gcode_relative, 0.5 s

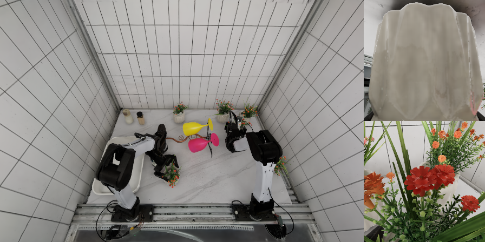R 512 -327 83, 83 -51 -23, -51 -86 5, 86. L 177 110 88, -42 -60 -67, 84 -54 -5, 86. Camera -124 66 878, 65 -1 -76, -1 -100 1

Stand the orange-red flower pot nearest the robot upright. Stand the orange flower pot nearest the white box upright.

T1 G91 G1 X0.3 Y-1.0 Z-10.7 A-0.1 B0.1 C-0.3 S79.6
T2 G91 G1 X0.1 Y-0.3 Z-9.6 A-0.2 B0.1 C0.1 S78.7
